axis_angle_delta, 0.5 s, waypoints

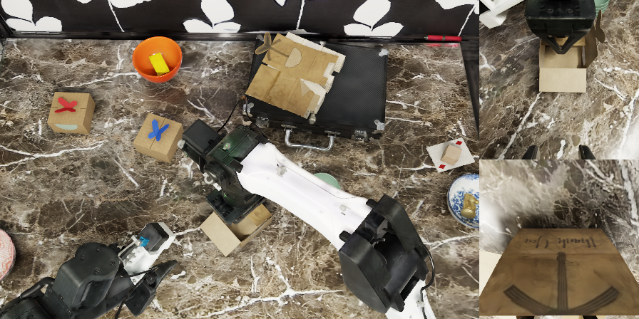R 277 14 77, -1 -1 -100, 66 -75 0, 29. L 165 139 152, 52 -56 -65, -74 -68 0, 29. Camera -1 -3 939, 40 2 -92, 1 -100 -2

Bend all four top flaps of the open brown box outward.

right position: -0.3 -0.3 0.2; rotation: -0.37 0.77 0.52 0.7; gripper: 2.8
left position: 0.0 0.0 0.0; gripper: 3.0
